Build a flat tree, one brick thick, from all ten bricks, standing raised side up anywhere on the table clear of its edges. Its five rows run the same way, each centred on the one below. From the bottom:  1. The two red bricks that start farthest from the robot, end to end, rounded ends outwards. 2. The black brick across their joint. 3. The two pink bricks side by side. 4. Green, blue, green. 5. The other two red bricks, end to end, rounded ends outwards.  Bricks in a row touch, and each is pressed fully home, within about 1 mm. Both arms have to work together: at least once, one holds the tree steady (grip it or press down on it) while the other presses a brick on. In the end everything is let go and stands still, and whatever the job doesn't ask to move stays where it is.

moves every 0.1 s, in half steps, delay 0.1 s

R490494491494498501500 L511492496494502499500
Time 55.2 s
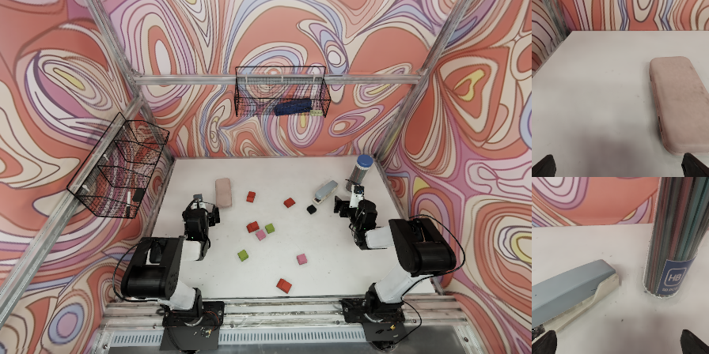C550 R585700386500535594600503498093 L429701375479541589598508519094

R479486483488496499500 L525486491488506497500
R456468467474492498500 L551466483477512495500
R437452454464488498500 L574448480469516493500
R420446438442482495500 L596440467448524492500
R416456421422480490500 L606452449428528493500
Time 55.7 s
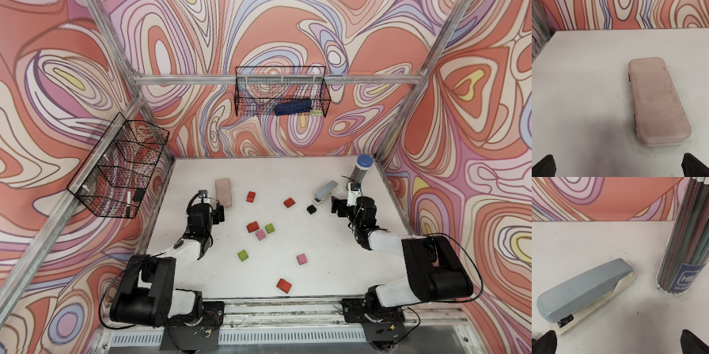C550 R577691382495542590600503505093 L439692374488547587599507510094

R423482406403480483500 L599476435406530498500
R433508392388478478500 L591496421394534504500
R452526388389480474500 L569516416396532506500
R464530391397482474500 L556526410402530508500
R479534398415486478500 L539526415420522508500
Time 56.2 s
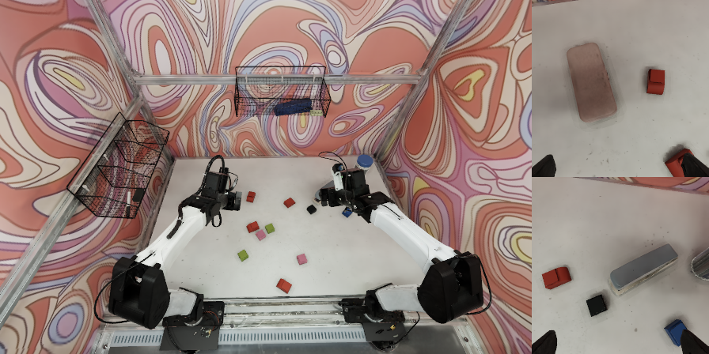C550 R560676375487576563598501520093 L459678372506579561599504485094

R488526411432490482500 L528514426439518506500
R496518431453494489500 L514508440458512504500
R497510450467496492500 L508504457470508503500
R498506465478498497500 L503502470481506504500
R495504476486498499500 L502500482487506503500
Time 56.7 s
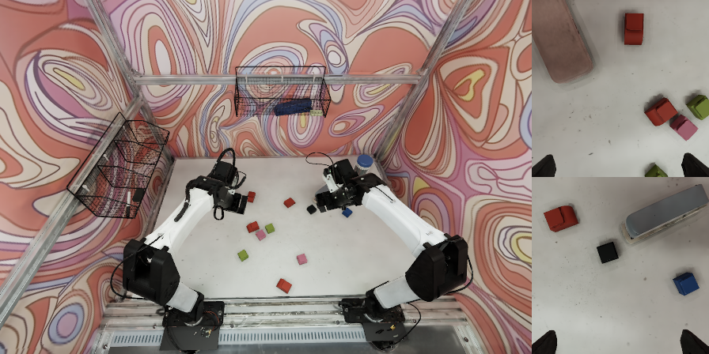C550 R558679365492593536597499525093 L464680364508593535597500476094

R495502485492498500500 L501498488491504502500
R494500490494498501500 L502496492496504501500
R494498492 L503494495
R494498492 L503496497
R493498494 L502496499
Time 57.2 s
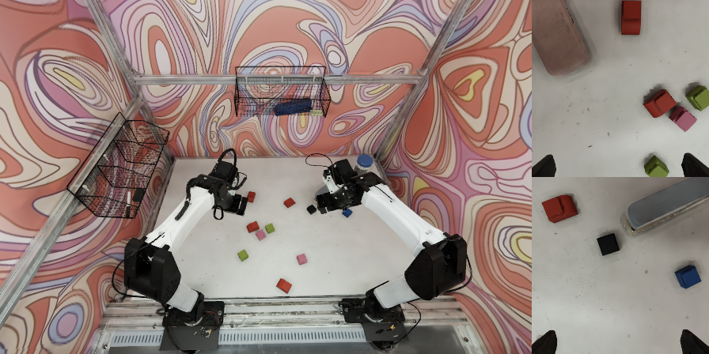C550 R558680363492594532597499526093 L465680362508595531597500475094

R495500495
hold
hold
hold
hold
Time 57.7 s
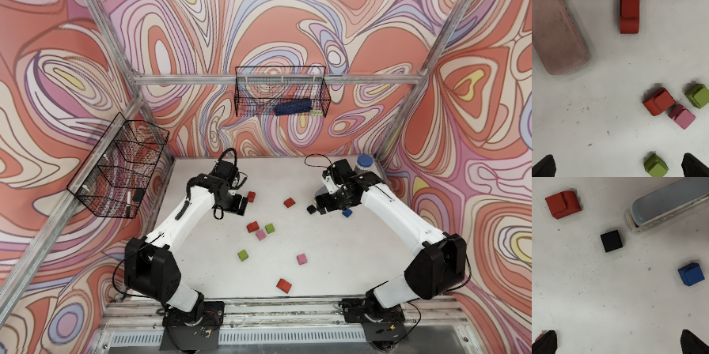C550 R557680362492595531596500526093 L465680362508595530597500474094

hold
R491506510498510500491 L505508514498500500480
R482512516496518501491 L510516527496500501480
R464528533489540504484 L522534556493500503469
R451540542485558505489 L529548577491498502479
R434554561480582508493 L539564604489498504488
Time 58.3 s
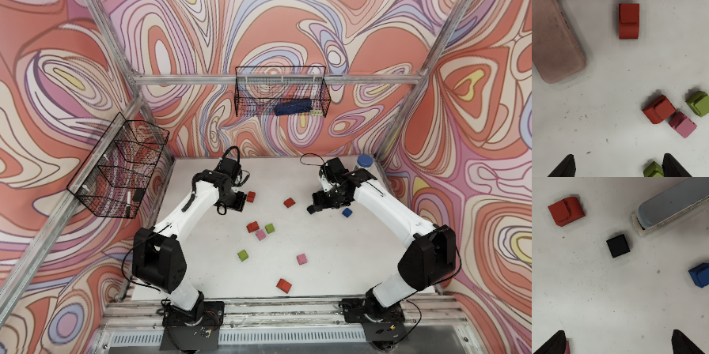C550 R552682365492596527598503517077 L467683367507596527597500474060

R426564569477600511500 L547574622487498503500
R423568572476612515500 L547572622487500503500
R426568569476618517500 L542570609487500503500
R433562558477612517500 L532558582485498503500
R438556547479604518500 L526550564485498503500
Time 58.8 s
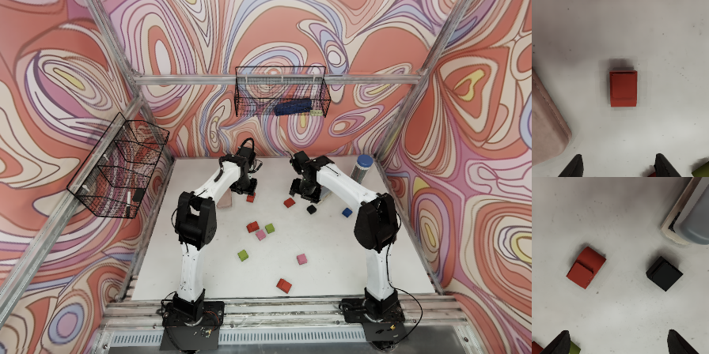C550 R533695383495598517591511460073 L477698393505598520596500474053

R452550530482586516500 L513544532487498503500
R462546522484574515500 L503542507487498503500
R482540506486550507500 L495534486487498503500
R494534501489532504500 L496524489491498502500
R504528493492518498500 L497516493
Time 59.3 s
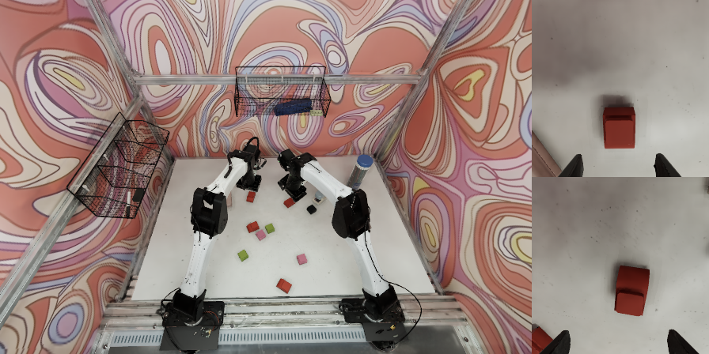C550 R523703392491599514563516424073 L480705401504599516596500473053

R506522491495510497500 L497514495
R508520492495504497500 L497514495
R508520492495502495500 L497514495
R508520492495500495500 L497514495
R510520492495500495500 L497514495
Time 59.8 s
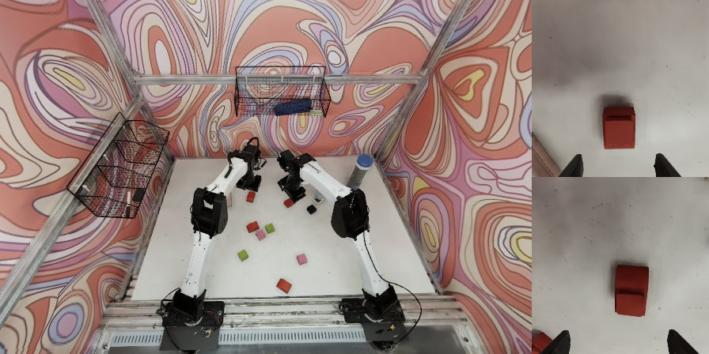C550 R523704392490599513557516420073 L480705401504599515596500473053

R510520492495500495500 L497512495
R510520492495500495500 L499508496
R508518492497500495500 L499504498
R507514496
R504508499
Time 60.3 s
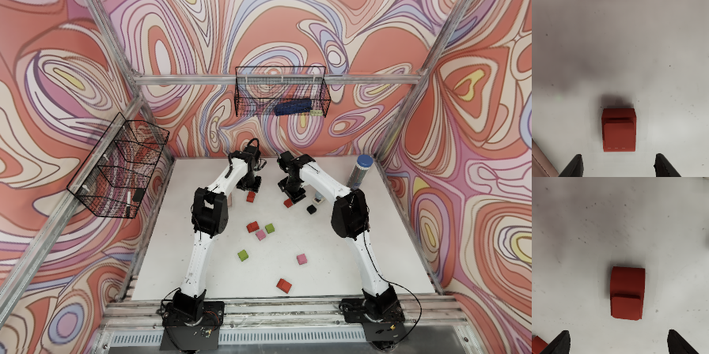C550 R523706391491599511558514419073 L480707400504599514597500474053

hold
R501498502
hold
hold
hold
hold
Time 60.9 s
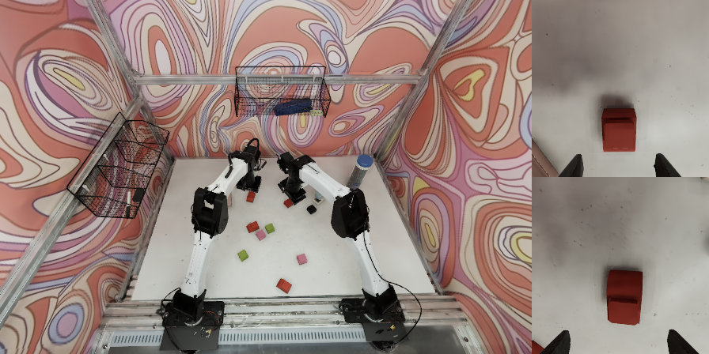C550 R524707391492599511558514419073 L480707400504599514597500474053

hold
R500510498491500496500 L499514498
R499522498484500490500 L499526498
R499540498480500489500 L499544498
R505556487477498486500 L501548504
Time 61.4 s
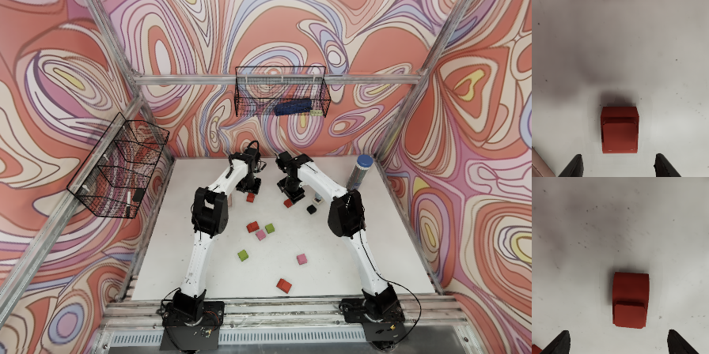C550 R522709393494599510558512419073 L479710399503599511597500474053

R511548478478500489500 L504538509507500497500
R510534482485500492500 L505528514509500498500
R508514485491500496500 L506510518509500498500
R504504491 L506502518509500498500
R504502491 L505498514507500497500
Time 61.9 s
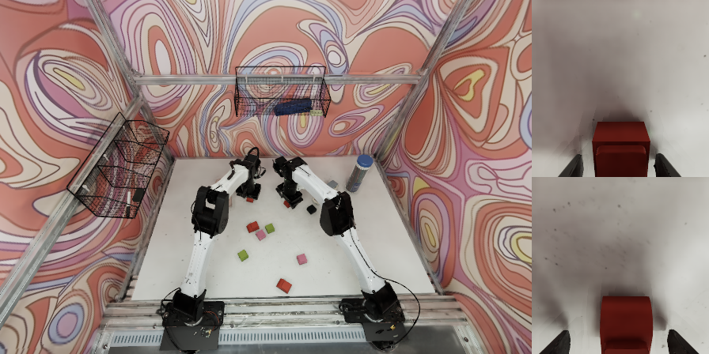C550 R523717392499600501558502419073 L479718398503599511597500474053

R504502491 L504500511
R504502493 L503500507
R504502493 L501500504
R504502493
R504502493
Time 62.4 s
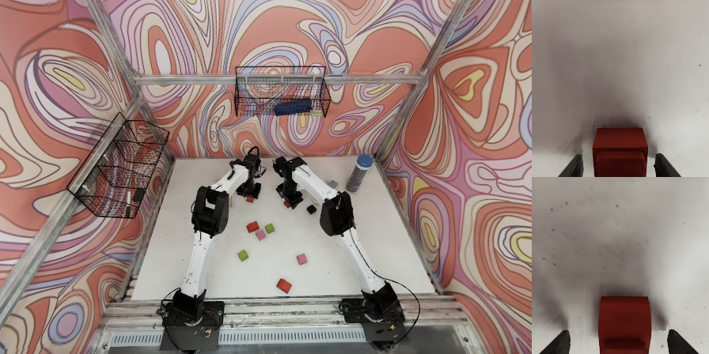C550 R523717391499600501558501419073 L479718399503599513597500474053

R503502495
R503502497
hold
hold
hold
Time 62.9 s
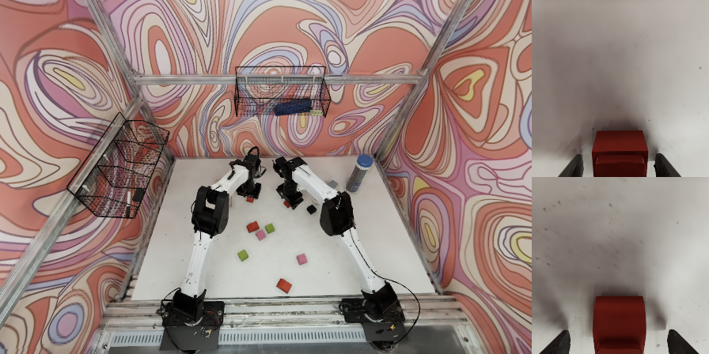C550 R523717391500600499558500419073 L479718400504599513597500474053

hold
R500502500500500500460
R500500500500500500460
R500500500500500500460
R500500500500500500466
